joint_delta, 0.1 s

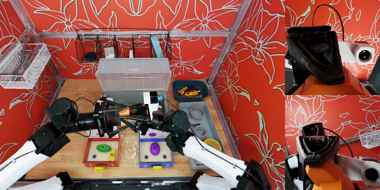R joints 46 66 46 47 -38 34, 170 14 419, 6 93 35, 96 4 -27, 38. L joints -45 56 64 -8 37 -105, 154 9 425, 15 -99 -1, 25 3 97, 79. Camera -132 -56 877, 64 1 -76, 0 -100 -1

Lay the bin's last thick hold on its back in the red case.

R500501500501501498485 L499502503500499499517
